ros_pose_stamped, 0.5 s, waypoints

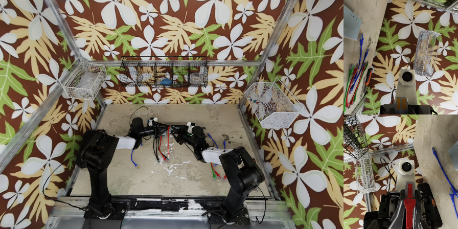R 392 -24 185, 61 78 -14, -22 0 -97, 42. L 420 10 165, 32 -94 -9, 27 1 96, 11. Camera -97 -48 886, 65 4 -76, 4 -100 -2
right_pose: {position: {x: 0.3924, y: -0.0236, z: 0.1855}, orientation: {x: -0.689, y: 0.309, z: -0.158, w: 0.636}}
right_gripper: {position: 0.0421}
left_pose: {position: {x: 0.4198, y: 0.0098, z: 0.1650}, orientation: {x: 0.705, y: 0.216, z: 0.023, w: 0.675}}
left_gripper: {position: 0.0113}

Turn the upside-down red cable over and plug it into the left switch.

right_pose: {position: {x: 0.3946, y: -0.0088, z: 0.1731}, orientation: {x: -0.695, y: 0.323, z: -0.146, w: 0.625}}
right_gripper: {position: 0.0423}
left_pose: {position: {x: 0.4198, y: 0.0098, z: 0.1651}, orientation: {x: 0.705, y: 0.216, z: 0.023, w: 0.675}}
left_gripper: {position: 0.0000}
